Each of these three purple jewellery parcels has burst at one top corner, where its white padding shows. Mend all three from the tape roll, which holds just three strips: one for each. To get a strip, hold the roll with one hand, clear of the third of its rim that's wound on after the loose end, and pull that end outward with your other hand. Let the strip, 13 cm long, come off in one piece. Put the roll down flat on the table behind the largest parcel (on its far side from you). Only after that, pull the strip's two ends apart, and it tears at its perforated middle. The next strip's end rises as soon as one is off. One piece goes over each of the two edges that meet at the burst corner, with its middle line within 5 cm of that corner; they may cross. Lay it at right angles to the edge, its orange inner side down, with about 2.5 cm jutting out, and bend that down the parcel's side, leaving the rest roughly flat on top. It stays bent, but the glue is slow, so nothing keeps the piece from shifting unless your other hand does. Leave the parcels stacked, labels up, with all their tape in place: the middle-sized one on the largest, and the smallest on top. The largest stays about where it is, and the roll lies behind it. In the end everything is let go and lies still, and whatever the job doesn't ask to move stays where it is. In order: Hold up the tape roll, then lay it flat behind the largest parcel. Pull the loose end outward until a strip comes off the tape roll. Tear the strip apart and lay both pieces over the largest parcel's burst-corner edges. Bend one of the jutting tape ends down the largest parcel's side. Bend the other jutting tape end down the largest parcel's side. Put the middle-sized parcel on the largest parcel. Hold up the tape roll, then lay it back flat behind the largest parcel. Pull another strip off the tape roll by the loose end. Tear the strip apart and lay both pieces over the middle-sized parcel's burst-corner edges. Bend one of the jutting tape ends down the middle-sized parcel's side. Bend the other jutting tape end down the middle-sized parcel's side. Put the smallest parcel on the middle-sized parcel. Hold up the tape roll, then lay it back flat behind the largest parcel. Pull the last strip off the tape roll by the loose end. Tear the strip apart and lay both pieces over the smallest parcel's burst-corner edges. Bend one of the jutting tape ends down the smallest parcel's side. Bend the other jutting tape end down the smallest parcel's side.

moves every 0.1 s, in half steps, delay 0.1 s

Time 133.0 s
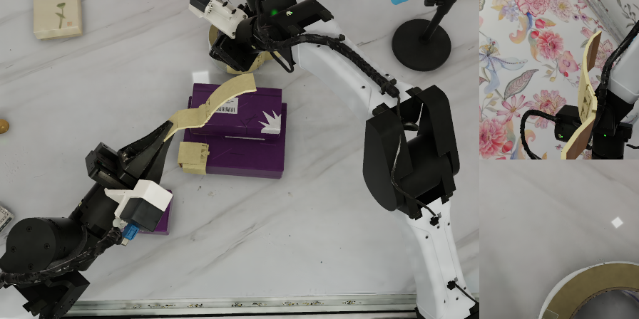C569 R493693383448577537550492586052 L481632315563469571570563466002

R515566494488506487500
R518568491486508488500
R517566490486506488500
R522542489486506488500
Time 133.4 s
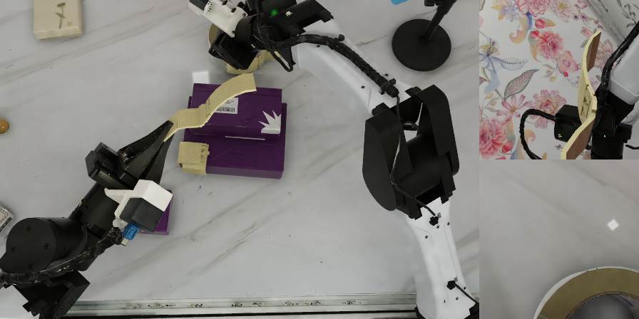C569 R493693384449577539551491586052 L481632315563469571570563466002

R526512485488506491500
R527464480489506498500
R523424478491506504500
R519418481495506506500
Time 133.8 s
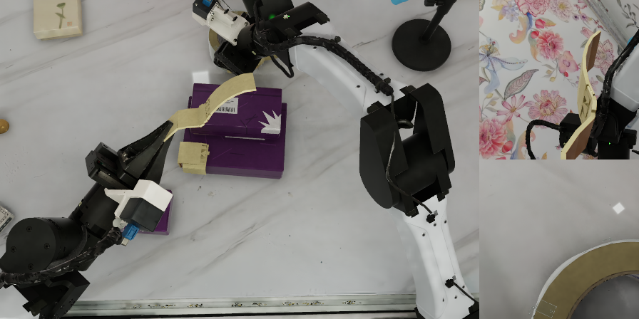C569 R496699381454582533552495585052 L481632315563469571570563466002

R513400480490514517500
R507390480486520528500
R506392471479526535500
R504400465474528539500
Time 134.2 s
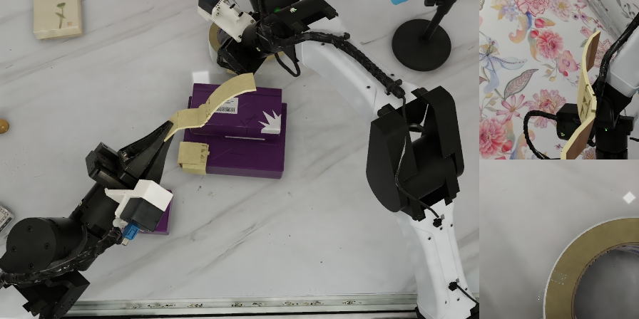C569 R497693378452582531558503581052 L481633315563469571570563466002

R506412458469530538500
R505420456464528539500
R507426455461528539500
R507426452461528539500
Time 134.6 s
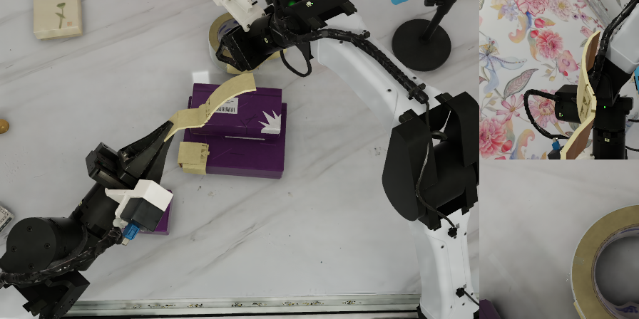C569 R498684374444578528568523570052 L481633315563469571570563466002

R509424451461526539495
R509422451461526539495
R509420456460524540500
R512420456460522540500
